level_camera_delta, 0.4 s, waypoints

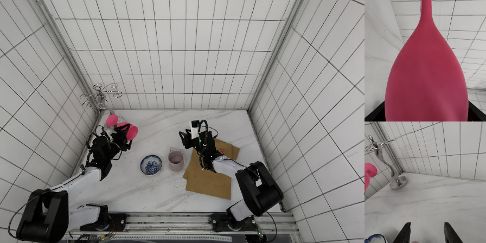R 12 702 513, -60 21 77, 79 27 55, 42. L -275 685 504, 38 16 91, 4 -99 16, 82. Camera 899, 0 77 64, 100 0 0

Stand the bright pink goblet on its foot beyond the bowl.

R453468524537497508500 L554481532496510476459
